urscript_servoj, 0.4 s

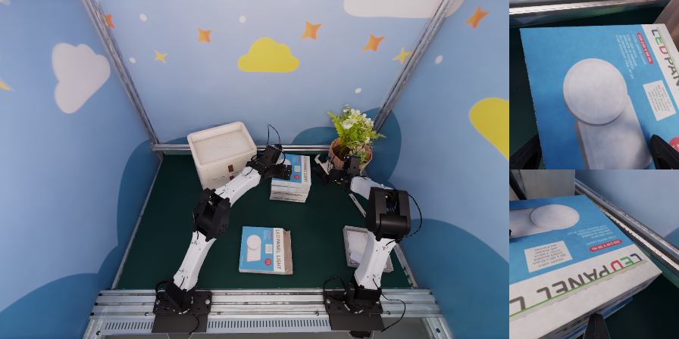R joints -6 118 79 1 -50 -41, 525 -233 136, 59 71 -39, 80 -58 15, 0. L joints -35 135 122 -29 4 -19, 511 -76 147, 56 -49 -67, -42 -86 28, 93. Camera -127 59 897, 65 -1 -76, 0 -100 1
servoj([-0.1094, 2.0606, 1.3821, 0.0143, -0.8762, -0.7088]) # right
rq_move(255) # right
servoj([-0.6144, 2.3629, 2.1341, -0.5007, 0.0723, -0.3274]) # left
rq_move(0) # left

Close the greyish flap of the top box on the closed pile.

servoj([-0.0914, 2.0479, 1.3669, 0.0275, -0.9409, -0.7125]) # right
servoj([-0.6376, 2.3733, 2.1669, -0.4583, 0.1389, -0.3240]) # left
